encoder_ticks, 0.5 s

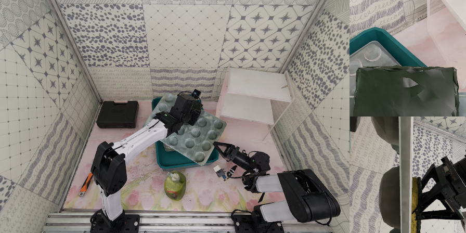R joints 10 83 10 81 -47 -105, 282 -136 199, 56 82 10, -35 13 93, 4. L joints -42 106 95 -21 -12 2, 432 -31 264, 75 -41 -52, -54 -83 -12, 51. Camera -119 55 884, 64 0 -77, 0 -100 0
2156,2987,2167,2967,1512,851,4,1569,3249,3124,1815,1910,2075,51

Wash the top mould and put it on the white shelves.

2154,2984,2168,3014,1507,851,0,1687,3245,3148,1815,1991,2144,47
